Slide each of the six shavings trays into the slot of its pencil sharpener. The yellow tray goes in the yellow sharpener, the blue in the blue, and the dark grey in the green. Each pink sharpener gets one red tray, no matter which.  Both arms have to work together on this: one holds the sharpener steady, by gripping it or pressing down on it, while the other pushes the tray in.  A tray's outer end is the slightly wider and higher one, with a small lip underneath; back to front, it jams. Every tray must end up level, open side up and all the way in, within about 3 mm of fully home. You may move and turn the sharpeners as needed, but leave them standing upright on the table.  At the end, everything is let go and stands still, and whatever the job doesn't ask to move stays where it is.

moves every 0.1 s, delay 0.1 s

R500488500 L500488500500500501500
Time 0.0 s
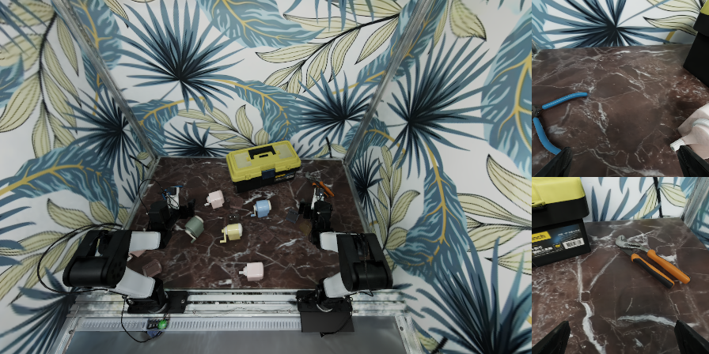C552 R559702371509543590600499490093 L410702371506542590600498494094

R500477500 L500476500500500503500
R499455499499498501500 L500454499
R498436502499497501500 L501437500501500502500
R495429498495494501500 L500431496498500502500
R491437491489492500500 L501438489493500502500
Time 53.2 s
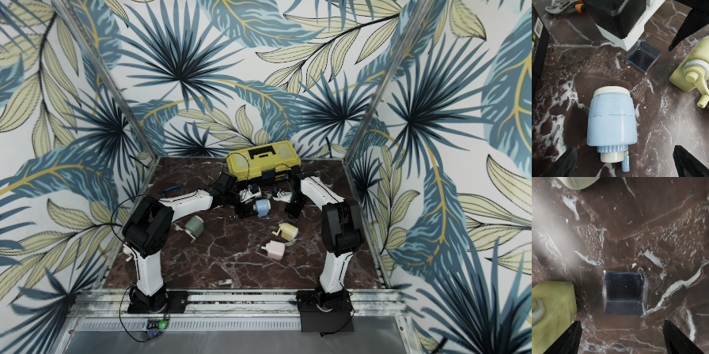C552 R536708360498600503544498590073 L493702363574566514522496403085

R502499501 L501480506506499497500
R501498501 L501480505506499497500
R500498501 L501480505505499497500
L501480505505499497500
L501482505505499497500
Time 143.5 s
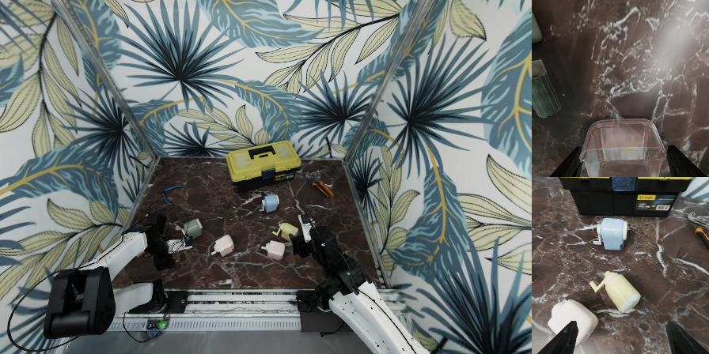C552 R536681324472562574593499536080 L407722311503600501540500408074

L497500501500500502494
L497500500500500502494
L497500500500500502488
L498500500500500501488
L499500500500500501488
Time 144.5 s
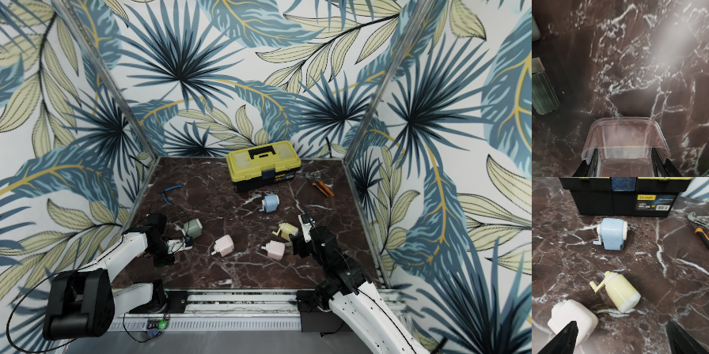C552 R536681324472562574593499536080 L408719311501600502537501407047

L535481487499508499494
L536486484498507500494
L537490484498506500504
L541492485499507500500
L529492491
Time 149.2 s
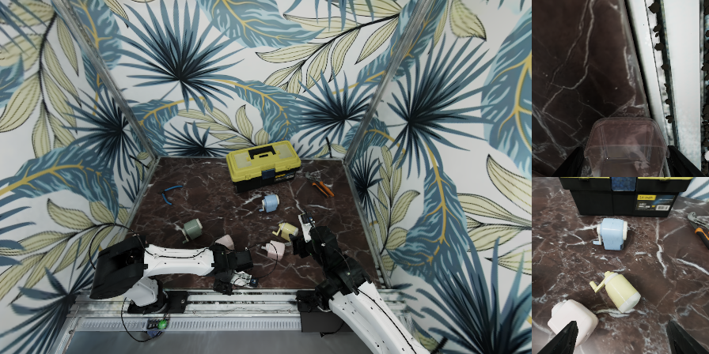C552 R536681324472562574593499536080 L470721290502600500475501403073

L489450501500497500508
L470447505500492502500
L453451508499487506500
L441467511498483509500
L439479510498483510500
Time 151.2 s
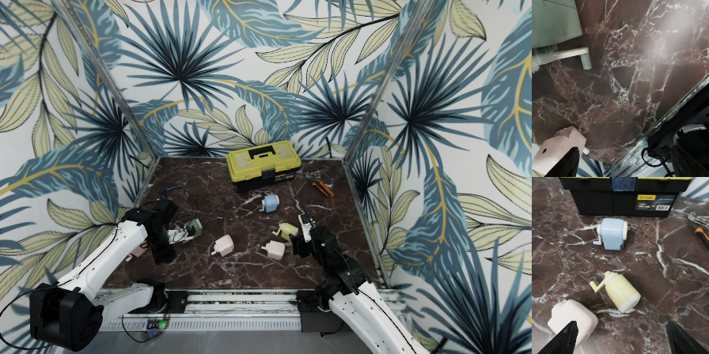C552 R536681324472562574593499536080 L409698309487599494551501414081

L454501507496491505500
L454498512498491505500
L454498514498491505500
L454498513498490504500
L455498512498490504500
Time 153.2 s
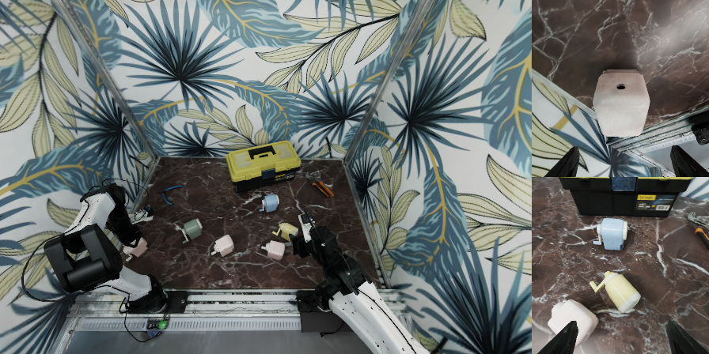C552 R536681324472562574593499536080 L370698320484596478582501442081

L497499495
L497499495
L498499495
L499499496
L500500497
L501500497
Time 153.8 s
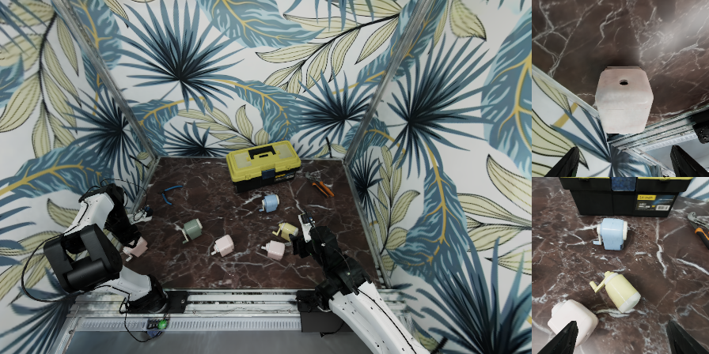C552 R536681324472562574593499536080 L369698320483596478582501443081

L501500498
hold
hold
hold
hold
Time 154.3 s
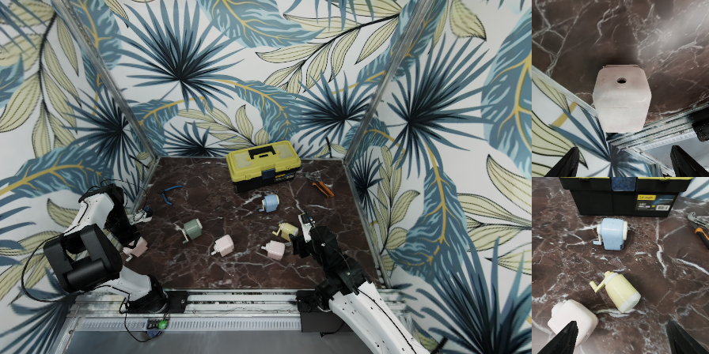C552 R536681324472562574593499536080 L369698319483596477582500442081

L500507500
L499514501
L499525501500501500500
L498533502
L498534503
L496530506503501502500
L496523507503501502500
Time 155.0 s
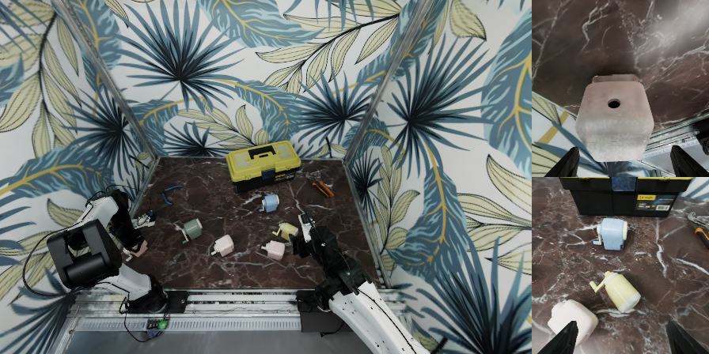C552 R536681324472562574593499536080 L369706318485595474581497442081

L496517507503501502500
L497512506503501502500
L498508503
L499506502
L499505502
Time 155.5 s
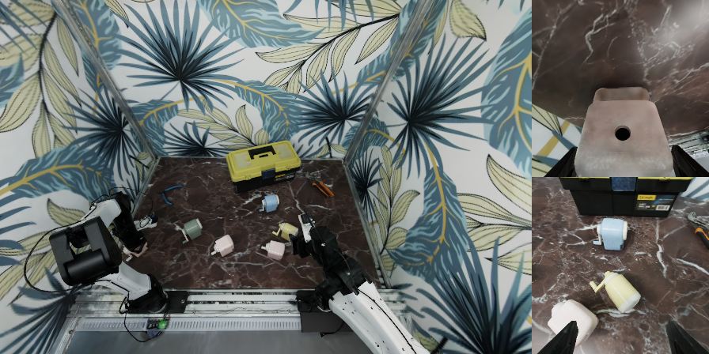C552 R536681324472562574593499536080 L369711319483596476581500441081

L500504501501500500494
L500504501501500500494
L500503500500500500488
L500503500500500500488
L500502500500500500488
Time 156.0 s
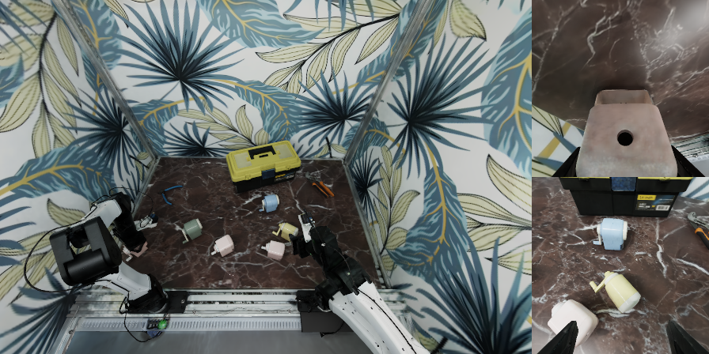C552 R536681324472562574593499536080 L368712319483596477581500441069

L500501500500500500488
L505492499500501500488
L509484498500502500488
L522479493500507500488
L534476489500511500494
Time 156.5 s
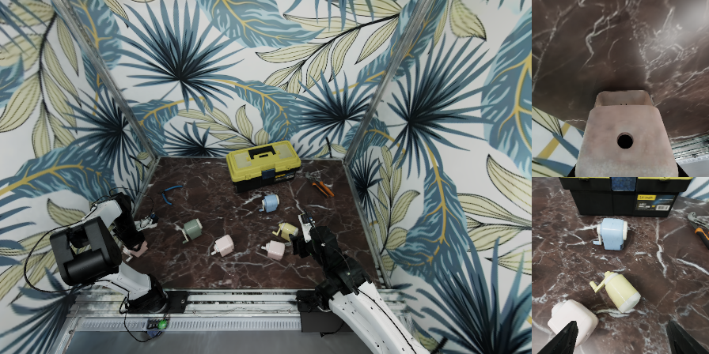C552 R536681324472562574593499536080 L369711319483596477580500441053

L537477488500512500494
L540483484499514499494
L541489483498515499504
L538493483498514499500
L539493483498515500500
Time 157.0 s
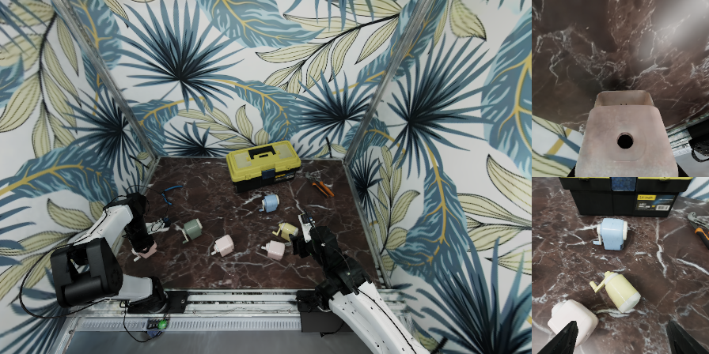C552 R536681324472562574593499536080 L383706316478596482566501425053

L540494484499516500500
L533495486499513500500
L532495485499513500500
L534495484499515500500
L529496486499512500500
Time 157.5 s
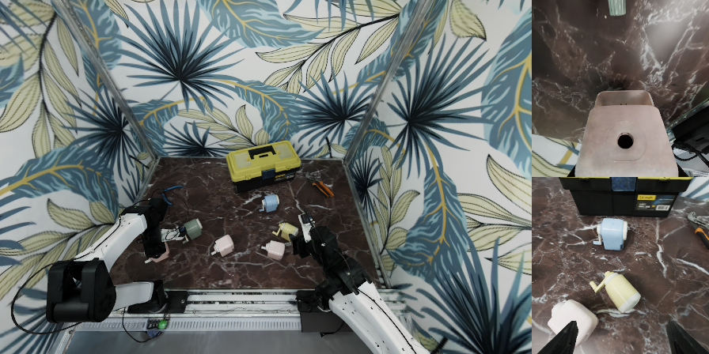C552 R536681324472562574593499536080 L397705312474596487546501411053

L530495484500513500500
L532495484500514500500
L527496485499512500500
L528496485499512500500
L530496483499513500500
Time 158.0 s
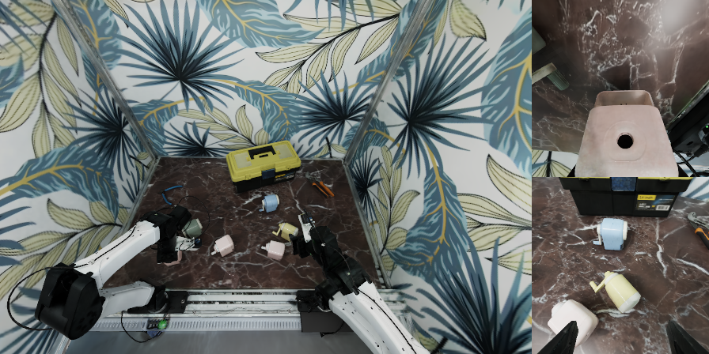C552 R536681324472562574593499536080 L411705309472596494523501403053

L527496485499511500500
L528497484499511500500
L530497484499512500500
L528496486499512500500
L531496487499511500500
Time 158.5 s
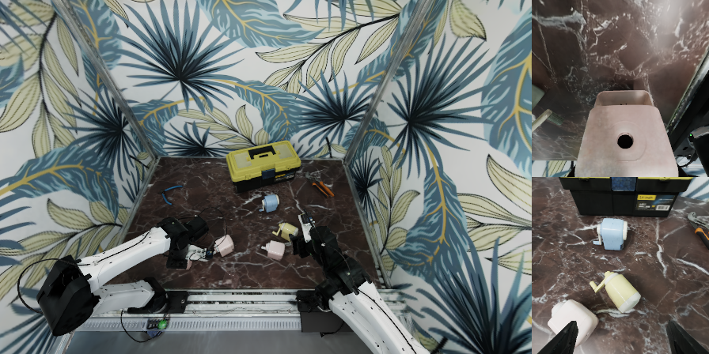C552 R536681324472562574593499536080 L423706304471596501500501400053

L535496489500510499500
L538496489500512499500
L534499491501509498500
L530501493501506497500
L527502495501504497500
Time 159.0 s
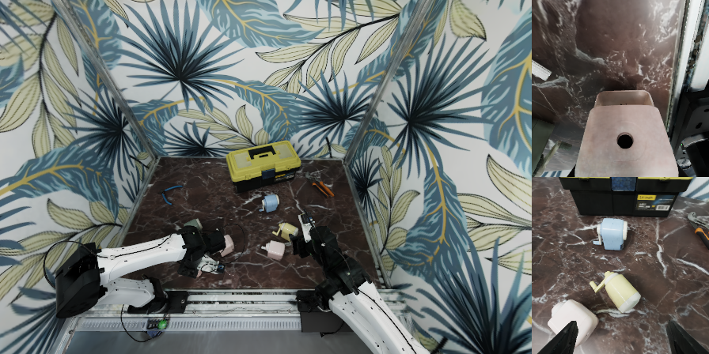C552 R536681324472562574593499536080 L435708299469595504480498402053

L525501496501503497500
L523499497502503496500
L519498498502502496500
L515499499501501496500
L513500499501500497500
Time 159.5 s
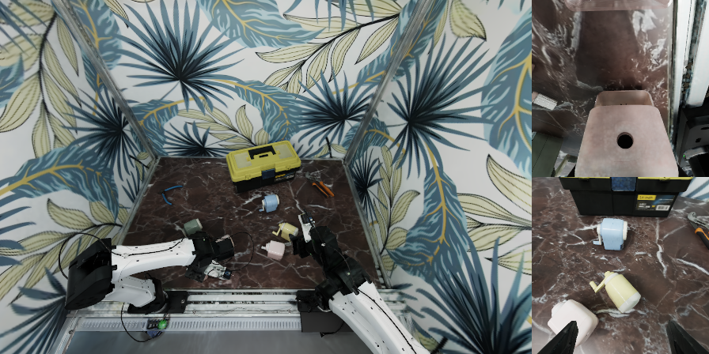C552 R536681324472562574593499536080 L440710297470595507475499403053

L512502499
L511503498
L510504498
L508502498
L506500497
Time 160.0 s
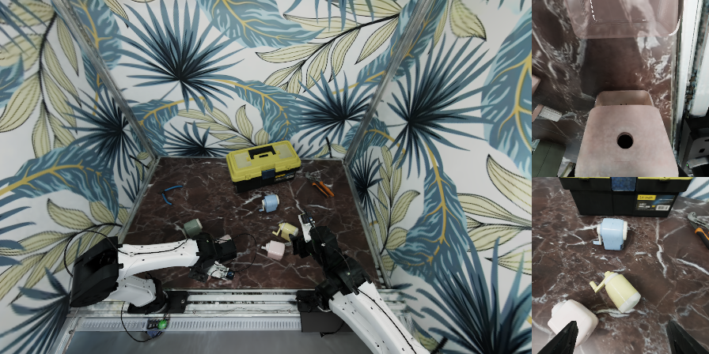C552 R536681324472562574593499536080 L443712298471595508474500403053

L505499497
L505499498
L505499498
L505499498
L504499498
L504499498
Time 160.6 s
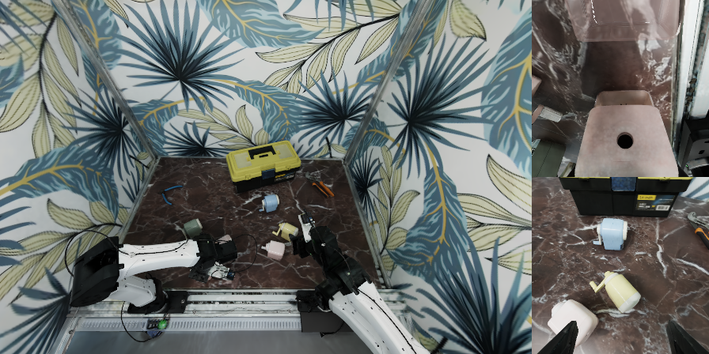C552 R536681324472562574593499536080 L443712297471595508475501403053

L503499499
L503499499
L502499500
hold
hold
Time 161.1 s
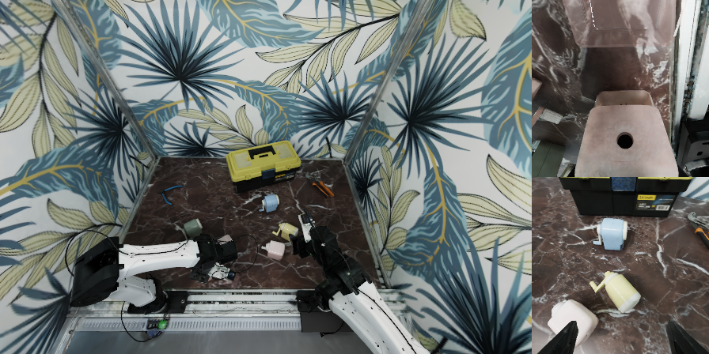C552 R536681324472562574593499536080 L444712297472596508475500403053

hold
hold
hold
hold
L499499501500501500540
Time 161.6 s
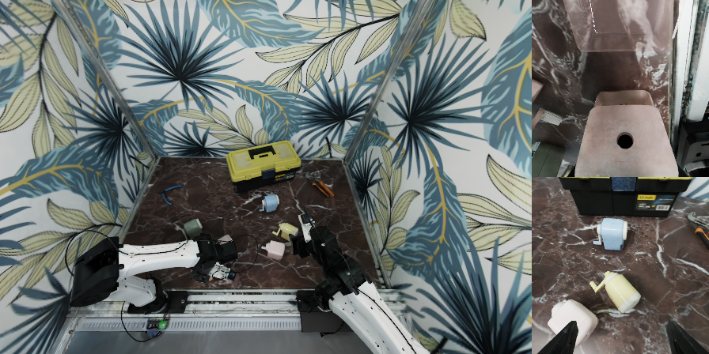C552 R536681324472562574593499536080 L444712297473596507475500403053

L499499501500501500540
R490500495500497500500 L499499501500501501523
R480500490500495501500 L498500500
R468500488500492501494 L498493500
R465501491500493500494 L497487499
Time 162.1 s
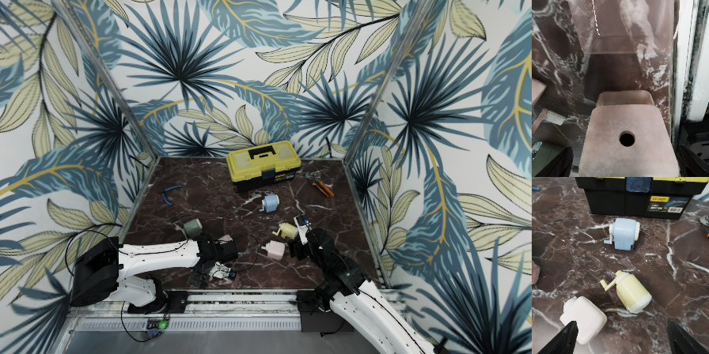C552 R530681321466562571590499544079 L445712297473596507475500403092

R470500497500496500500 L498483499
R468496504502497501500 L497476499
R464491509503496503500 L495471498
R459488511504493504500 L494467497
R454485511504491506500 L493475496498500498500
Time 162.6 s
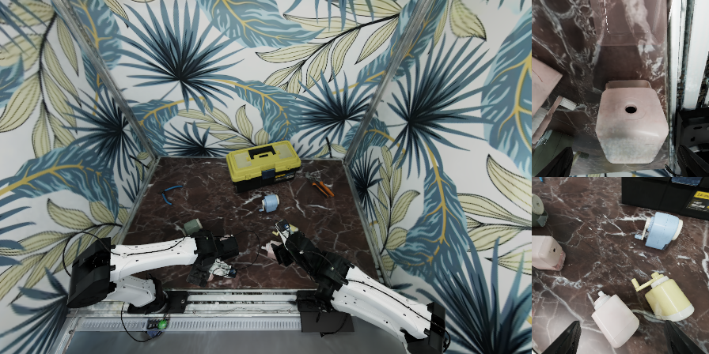C552 R516686318459566563583497556075 L446704298474596508475501403092

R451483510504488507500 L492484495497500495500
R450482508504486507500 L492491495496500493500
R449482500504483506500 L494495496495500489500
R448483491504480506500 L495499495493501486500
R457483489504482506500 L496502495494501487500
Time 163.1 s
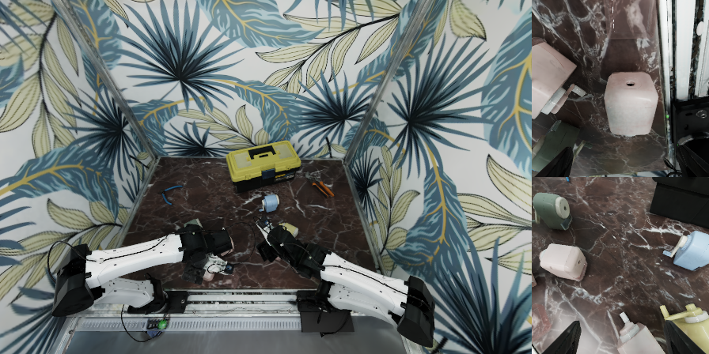C552 R500686320450567556573498568075 L445697298484598507475503403092

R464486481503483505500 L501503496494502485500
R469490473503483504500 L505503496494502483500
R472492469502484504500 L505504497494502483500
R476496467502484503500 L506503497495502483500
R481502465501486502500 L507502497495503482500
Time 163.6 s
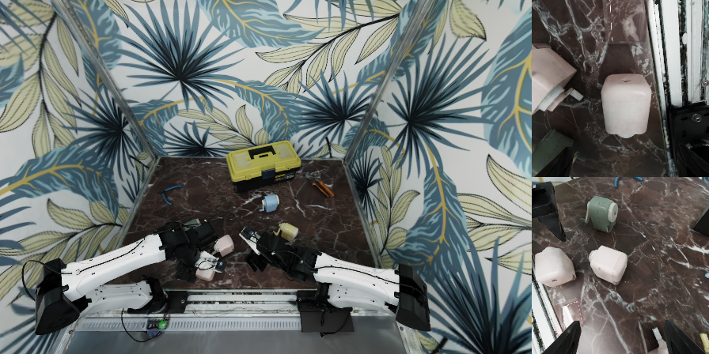C552 R487685310437564543556499583075 L444697298501600501477501403092

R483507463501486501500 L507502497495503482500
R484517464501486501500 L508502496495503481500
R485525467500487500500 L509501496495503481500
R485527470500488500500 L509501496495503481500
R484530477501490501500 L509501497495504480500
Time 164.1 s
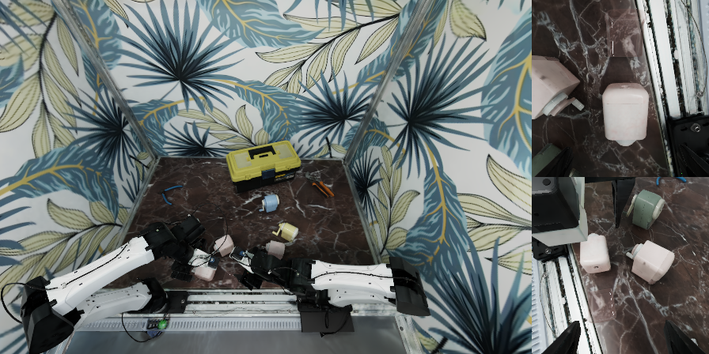C552 R481690295429564530538499592075 L444696297520598495477500403092

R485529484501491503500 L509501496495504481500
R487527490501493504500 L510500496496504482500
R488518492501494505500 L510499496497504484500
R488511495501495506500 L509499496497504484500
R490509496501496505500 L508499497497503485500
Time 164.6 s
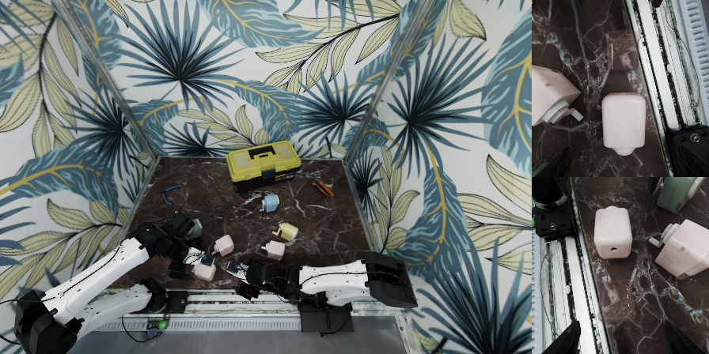C552 R478703290428565523530499595075 L444696297536593490477499403092

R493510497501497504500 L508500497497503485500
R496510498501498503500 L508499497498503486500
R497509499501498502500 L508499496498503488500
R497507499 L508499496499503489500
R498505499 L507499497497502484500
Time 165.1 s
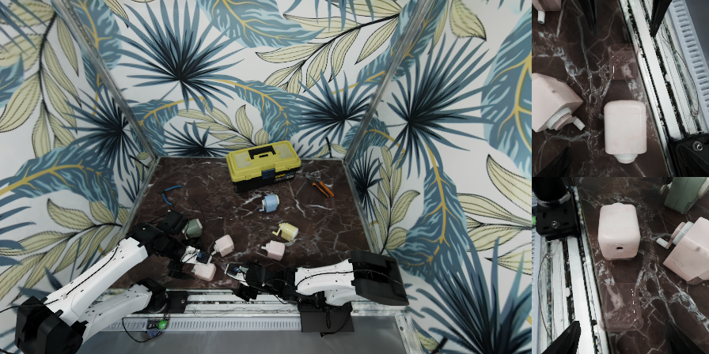C552 R476707289426563522528499596075 L445696297547587487476499403092

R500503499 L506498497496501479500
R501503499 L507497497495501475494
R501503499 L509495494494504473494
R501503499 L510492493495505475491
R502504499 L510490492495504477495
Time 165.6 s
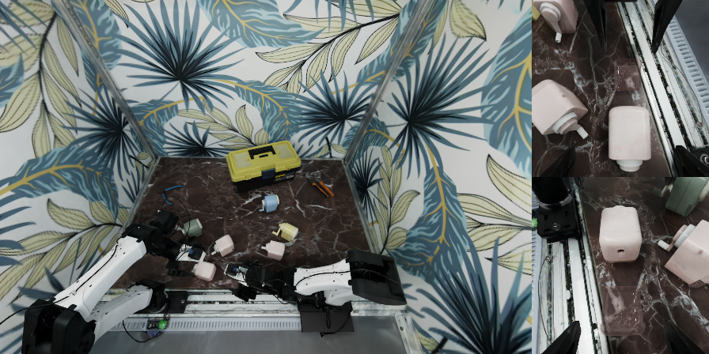C552 R475707289425562522527500596075 L445696298564575485478500402086

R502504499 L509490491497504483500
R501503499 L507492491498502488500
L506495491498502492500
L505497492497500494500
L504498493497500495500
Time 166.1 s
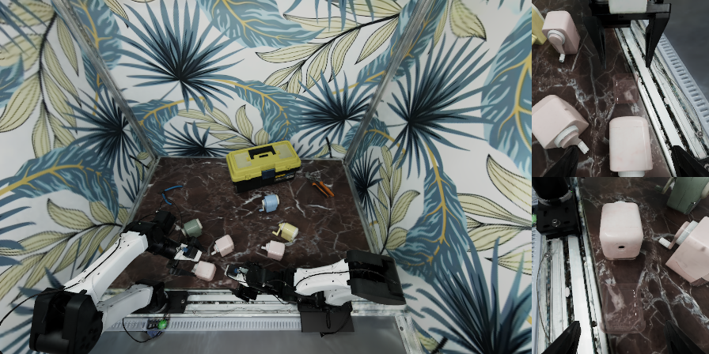C552 R476708289425563521527499596075 L446694298572567482474502403082

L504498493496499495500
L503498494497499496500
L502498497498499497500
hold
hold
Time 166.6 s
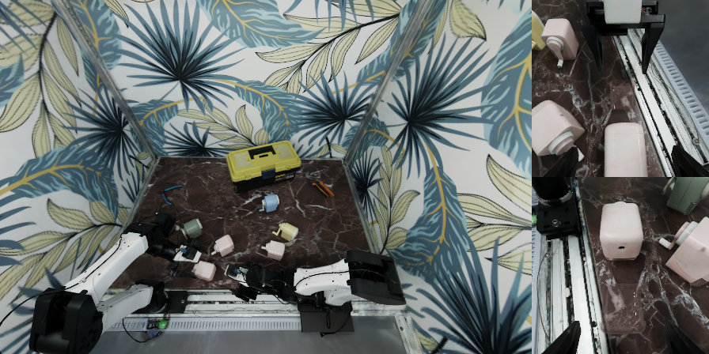C552 R476708289425563521527499596075 L447693296575563480474500403082

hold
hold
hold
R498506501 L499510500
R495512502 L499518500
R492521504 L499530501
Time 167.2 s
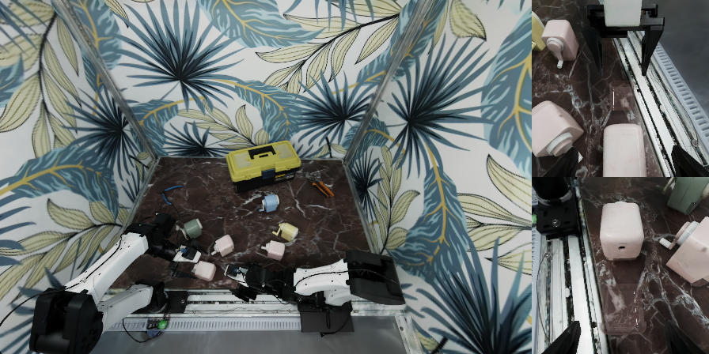C552 R475709288425563521526499596075 L447694295576562479475499403082

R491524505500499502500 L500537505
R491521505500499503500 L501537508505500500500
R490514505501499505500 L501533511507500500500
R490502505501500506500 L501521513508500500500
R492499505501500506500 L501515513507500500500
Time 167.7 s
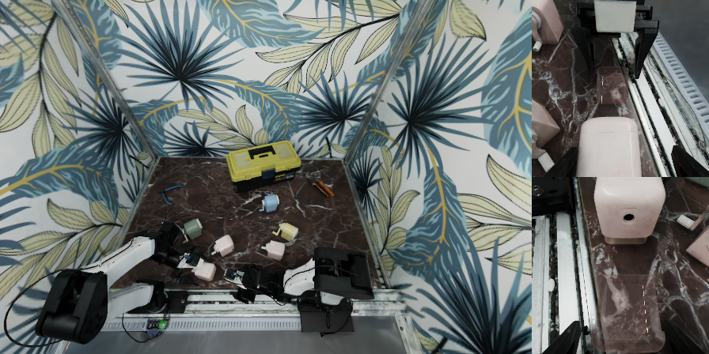C552 R474720288427566519524499597075 L447707293575561477475494403082

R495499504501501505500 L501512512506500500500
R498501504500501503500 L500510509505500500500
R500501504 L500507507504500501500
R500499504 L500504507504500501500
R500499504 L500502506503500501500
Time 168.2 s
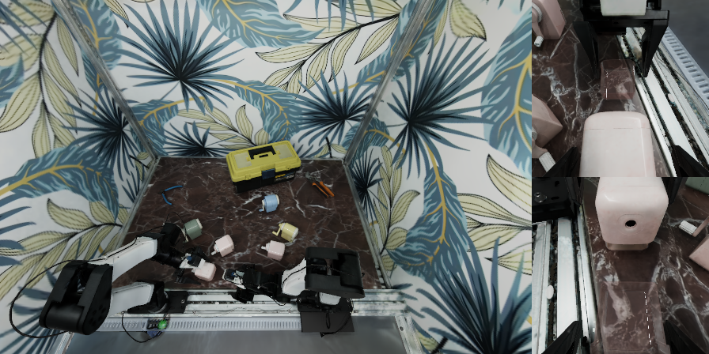C552 R472720288424563519524500597075 L447710295576562479475498403082

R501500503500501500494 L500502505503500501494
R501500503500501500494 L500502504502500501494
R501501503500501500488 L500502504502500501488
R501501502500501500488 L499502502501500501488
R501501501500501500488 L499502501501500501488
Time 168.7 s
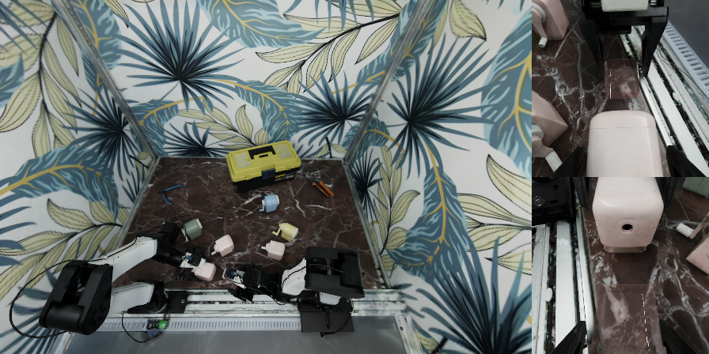C552 R472720289424562519524500597062 L447711296576562480475500403070

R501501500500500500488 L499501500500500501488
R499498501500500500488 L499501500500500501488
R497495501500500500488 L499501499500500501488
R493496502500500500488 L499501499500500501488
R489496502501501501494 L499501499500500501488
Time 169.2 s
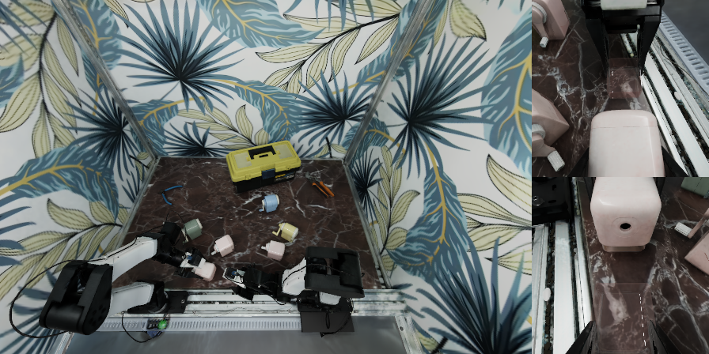C552 R472720289424562520525500597048 L447711296576562481475501403054

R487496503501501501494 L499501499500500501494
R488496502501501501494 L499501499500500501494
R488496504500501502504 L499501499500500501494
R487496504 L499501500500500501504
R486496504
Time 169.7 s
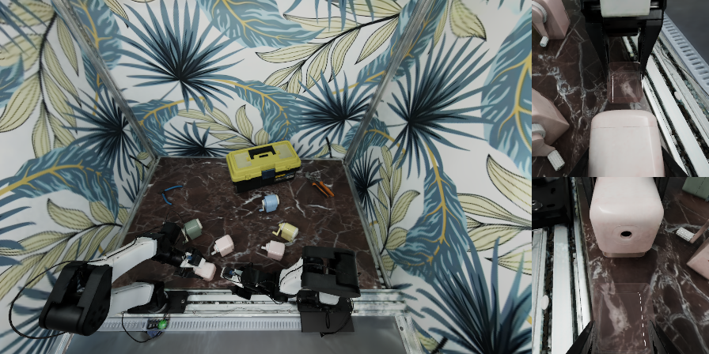C552 R470720290424562520525500597047 L447711296576562481475501403053

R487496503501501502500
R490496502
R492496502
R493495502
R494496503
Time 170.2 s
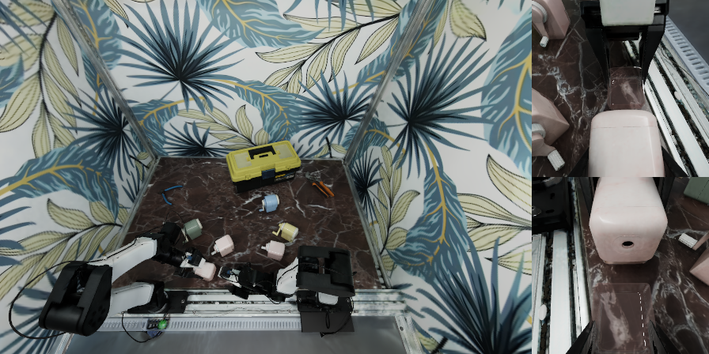C552 R467720290423561520525500597047 L447711296576562481475501403053

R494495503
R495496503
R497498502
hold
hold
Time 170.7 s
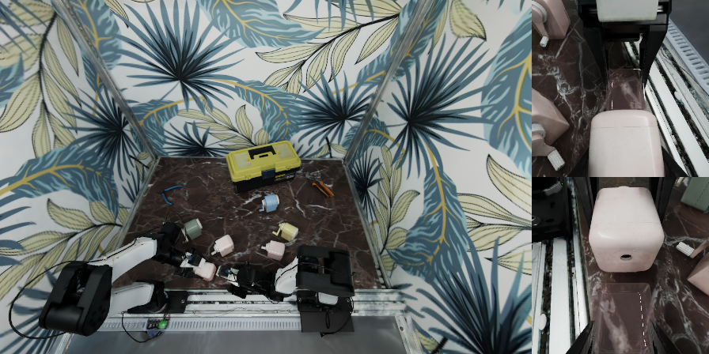C552 R466719291422559521526499597048 L447711296576562481475501403053

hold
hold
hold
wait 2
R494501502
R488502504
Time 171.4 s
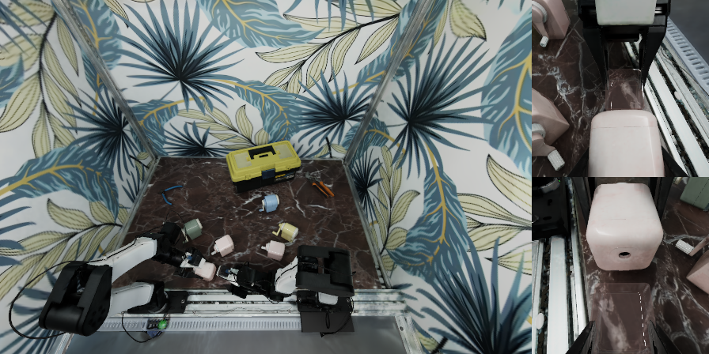C552 R466720291423560521526499597048 L447711296576562481475501403053

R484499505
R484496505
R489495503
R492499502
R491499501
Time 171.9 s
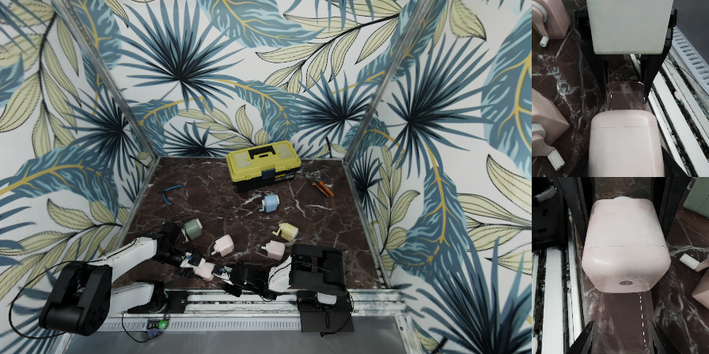C552 R460719292423560522526499596048 L447711296576562481475501403053

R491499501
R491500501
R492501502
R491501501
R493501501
